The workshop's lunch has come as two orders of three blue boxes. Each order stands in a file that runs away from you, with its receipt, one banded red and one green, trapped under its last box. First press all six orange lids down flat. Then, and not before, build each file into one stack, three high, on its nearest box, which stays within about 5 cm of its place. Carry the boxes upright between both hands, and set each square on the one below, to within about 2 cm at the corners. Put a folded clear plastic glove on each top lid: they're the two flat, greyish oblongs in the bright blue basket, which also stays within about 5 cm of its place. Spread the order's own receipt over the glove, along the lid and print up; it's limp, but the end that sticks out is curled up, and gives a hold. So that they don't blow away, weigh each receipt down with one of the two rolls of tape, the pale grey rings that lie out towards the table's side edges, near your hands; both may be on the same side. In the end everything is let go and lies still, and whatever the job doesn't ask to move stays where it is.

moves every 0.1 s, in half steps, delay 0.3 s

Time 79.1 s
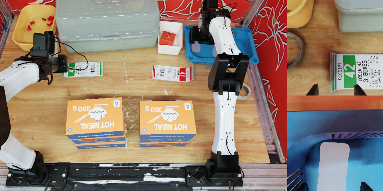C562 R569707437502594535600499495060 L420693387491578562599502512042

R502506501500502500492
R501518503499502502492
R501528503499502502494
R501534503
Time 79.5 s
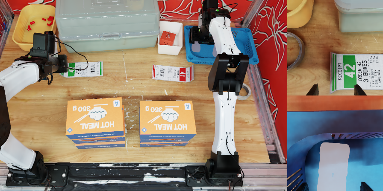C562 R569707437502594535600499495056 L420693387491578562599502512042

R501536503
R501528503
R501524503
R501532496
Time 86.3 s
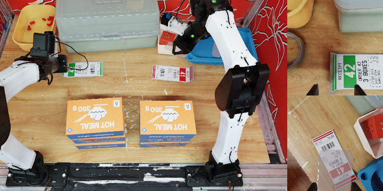C562 R530671390470593519547498588038 L420693387491578562599502512042

R430458406497448503490
R431454408499454504490
R431450408500458504490
R432450406500464504490
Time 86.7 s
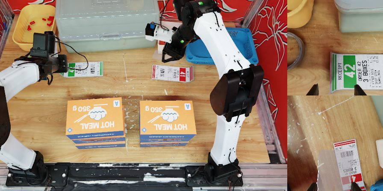C562 R519670379468594508524500597038 L420693387491578562599502512042

R433450407500470506490
R437450409500476506490
R439454409498480506490
R442460408498486506490
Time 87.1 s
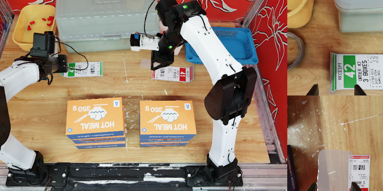C562 R508668368467594502506500600038 L420693387491578562599502512042

R444464407497492503490
R446466408497498503490
R446468412499504504490
R449472417499510504490
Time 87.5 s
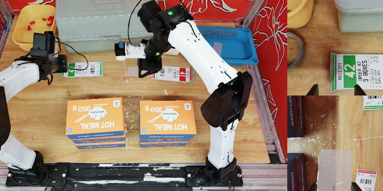C562 R497666356466594499496500600038 L420693387491578562599502512042

R449474422499512502490
R448474424501514503490
R448474426501516503490
R450474424500516504490
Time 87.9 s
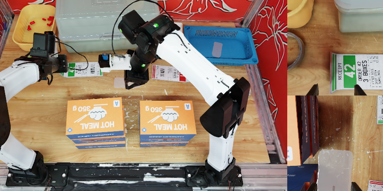C562 R486664345466594498496501600037 L420693387491578562599502512042

R451472427500516504490
R452472430500516504490
R451470429500516504490
R448476435502516505490
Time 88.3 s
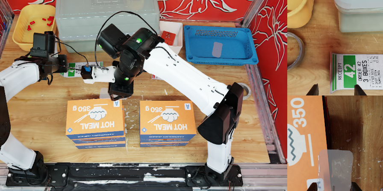C562 R476664334466594500501501600037 L420693387491578562599502512042

R445486437502516505490
R459518456501514503490
R474540475500512500490
R488536491500508500490
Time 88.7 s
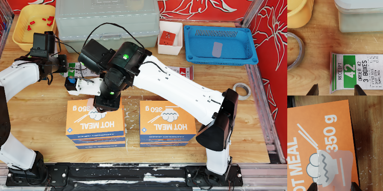C562 R467662323465594503507500600037 L420693387491578562599502512042

R495522496502506501505
R496510494
R504508491500500500517
R509506488499498497517
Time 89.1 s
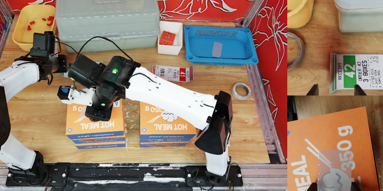C562 R463667321465594504512500599037 L420693387491578562599502512042

R509494488499498497521
R511486489500498496511
R514462491500498496506
R514436491
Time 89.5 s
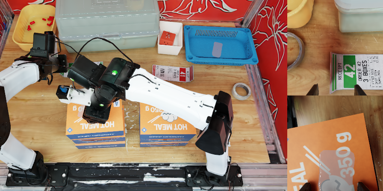C562 R462668321463593504512500599058 L420693387491578562599502512042

R514444491
R520468488
R525498486497498490500
R520506487497498490500
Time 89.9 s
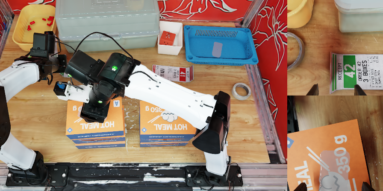C562 R461660322461592506513499599063 L420693387491578562599502512042

R515502489498498493500
R514500491
R510500491
R505498493
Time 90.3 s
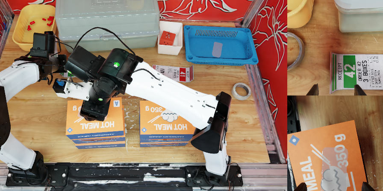C562 R463660321464593505513499599063 L420693387491578562599502512042

R502496494
R500494496
R497494497
R498494499
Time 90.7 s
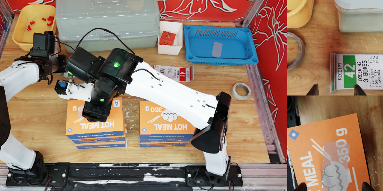C562 R464660321466594504513500599063 L420693387491578562599502512042

R498494499
R498496499
R498496499
R497496501
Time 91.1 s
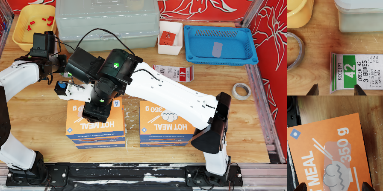C562 R464660320466594504512500599063 L420693387491578562599502512042

R499496502
R499496502
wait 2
R519490518
R536484534501500503500
R556488548
R573494555
R576504552
R570510547499498504500
R563514546499502504500
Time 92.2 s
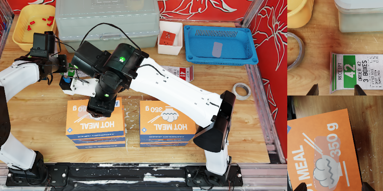C562 R471659327466594506513499599063 L420693387491578562599502512042

R561516548500506504500
R560514549502512507500
R560514549502516507500
R559514551502522507500
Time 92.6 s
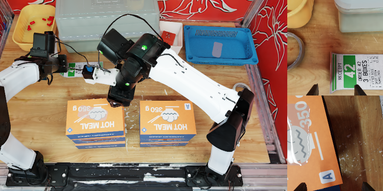C562 R482661336467594507516499599063 L420693387491578562599502512042

R559514551502526507500
R559518551502532507500
R561520552503536508500
R562520555503544508500
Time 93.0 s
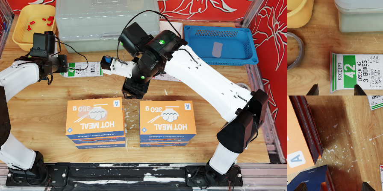C562 R492664345467594511527498596063 L420693387491578562599502512042

R563520557505548509500
R564520562505552509500
R564520562506554507500
R564520562506556507500
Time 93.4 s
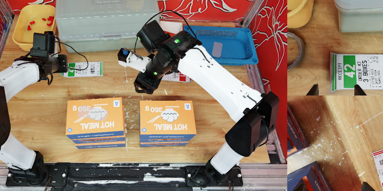C562 R502668353468593519545497589063 L420693387491578562599502512042

R566520562506556507500
R568522561506558507500
R570520562506558507500
R570520562506556507500
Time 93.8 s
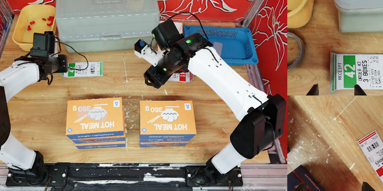C562 R512671363473592528566497575063 L420693387491578562599502512042

R570520562508554507500
R571522560506552507500
R571528560504548506500
R571530560505546504500
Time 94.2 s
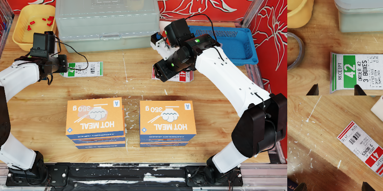C562 R523674374479591537583497555063 L420693387491578562599502512042

R572538563503544503500
R571544560501540503500
R573542561499538502500
R573540559501534503500
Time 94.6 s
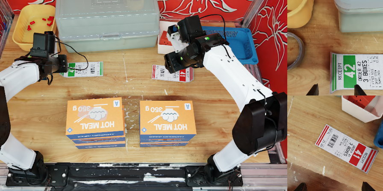C562 R534675384486589544594497535063 L420693387491578562599502512042

R573534561501532503500
R571526565505530504500
R570520568506528502500
R570518568507526503500
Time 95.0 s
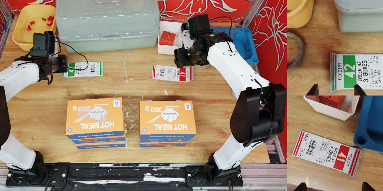C562 R546682392493590544598498519063 L420693387491578562599502512042

R570518568506524502500
R573520565506524502500
R573522565506524502500
R572524563506524502500
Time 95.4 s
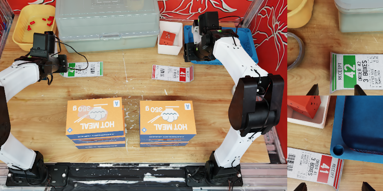C562 R557685401498589546600498507063 L420693387491578562599502512042

R572524563504522501500
R572524563503522503500
R575524562503524503500
R574528557503524503500
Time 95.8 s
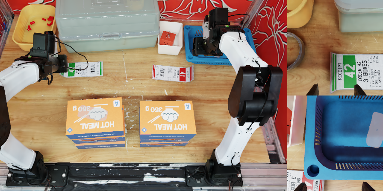C562 R568688411503588547600499497063 L420693387491578562599502512042

R573530555501524503500
R552526538501518503500
R549524534499518502500
R547524527499516502500
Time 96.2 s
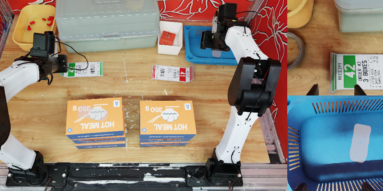C562 R578690421506587548599500488063 L420693387491578562599502512042

R551524533499516502500
R543526517497514501500
R538528513495514502500
R531526510495512502500
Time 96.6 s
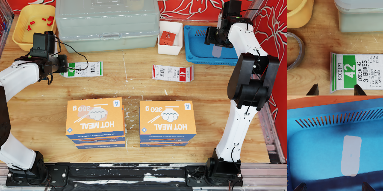C562 R584691427509586550598500482063 L420693387491578562599502512042

R531524514497512501500
R533526509495512502500
R532528506495512502500
R532526506495512502500
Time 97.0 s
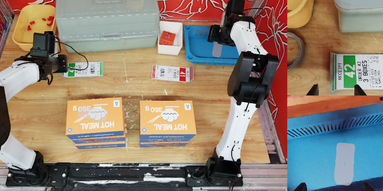C562 R588692430510586550598501479063 L420693387491578562599502512042

R530526505495512502500
R528526505496512500500
R525526501496510500500
R520526497496508500500
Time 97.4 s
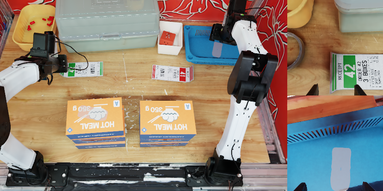C562 R591692432511586549597501476063 L420693387491578562599502512042

R519524497495508502500
R517522496495508502500
R517522496496508500500
R517522496496506500500
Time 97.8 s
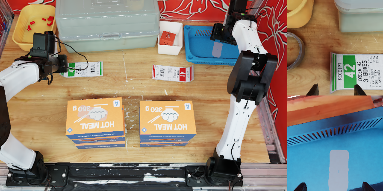C562 R592693433512586549597501475063 L420693387491578562599502512042

R514520497496506500500
R510516497
R504506500
hold
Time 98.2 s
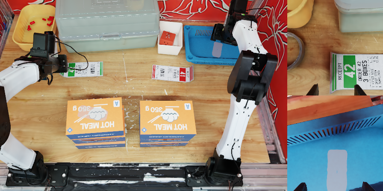C562 R593695432513587548596501473063 L420693387491578562599502512042

R499494502
R497496501
hold
hold
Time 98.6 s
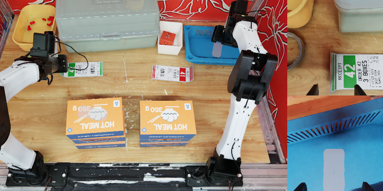C562 R594696432513587547596500472063 L420693387491578562599502512042

hold
R500528506
R501556513503502499500
R501556513
R501570513
R503568514
R503558514 L498528510
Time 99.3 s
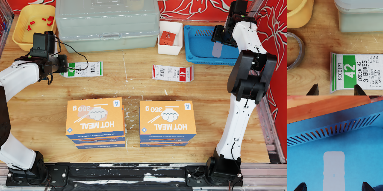C562 R595699433514587547596500471063 L420693387491578562599502512042

R501552509 L497556518500502500500
R500540506 L496572522
R499534504 L495582517
R498536499 L495570519
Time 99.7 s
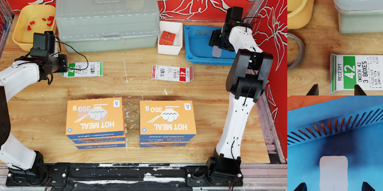C562 R595707435514587547596500471063 L420695388491577563599502512042

R496542494 L495548519
R497546492 L496536516
R497542492497500501491 L496522511
R495544490497500501491 L495516507
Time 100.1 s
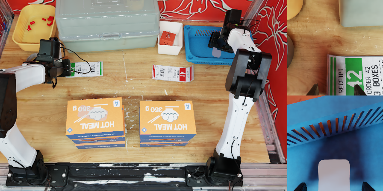C562 R595710435514587548596500471063 L420707390491579561599502512042

R493544486495500502470 L496516500498502499460
R493544484493500502475 L494516498496502499460
R494546478490500503487 L493518495496502499482
R494544478488500504492 L494518493
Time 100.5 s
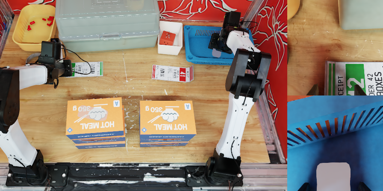C562 R596710437516584551595500470043 L420708392491577563599502512019

R492544477488500504492 L494518493
R492544476488498504493 L497516492
R494508483488498504490 L499486491
R498470488488500504490 L503456488
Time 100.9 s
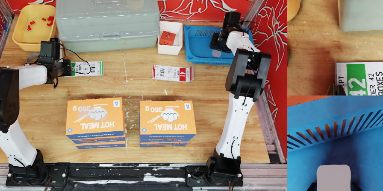C562 R596710437516584552595500470038 L419708393492577563599501511001

R494424483488498504490 L513414479
R493378480493498502490 L525374475
R493390484499498502504 L523386485
R494412489 L516424491
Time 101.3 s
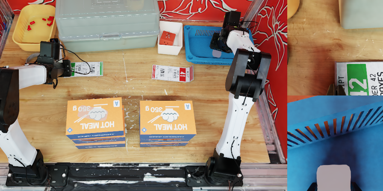C562 R596709436515587547595500470037 L419707391492579561599502511001

R496430494506498500500 L508474486
R497434503509498499490 L503494486493496502500
R496430509513498499490 L505490493
R499432513515498500504 L504484501
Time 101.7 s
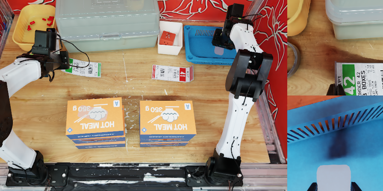C562 R595704433514590542595499470037 L421694390493578563600501510001

R499446513513498499500 L503480508
R500470511509500499500 L501480509507498498500
R500498506502500501490 L502484507507500498500
R502516501 L500488504
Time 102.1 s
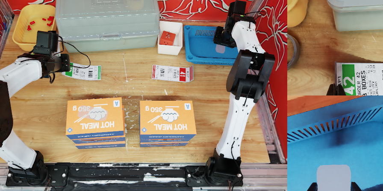C562 R595696433515588546595500470037 L421694388491580560599502511001

R500516500498500499504 L500492504
R500516500 L501496503
R500516500
R502516501497500501490
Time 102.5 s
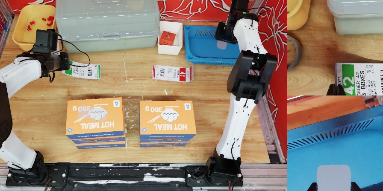C562 R595693434515587548595500470037 L421692389491579561599502512001

R500516500
R500516500497500501504
R498516499 L501506498
R500516500 L500506496
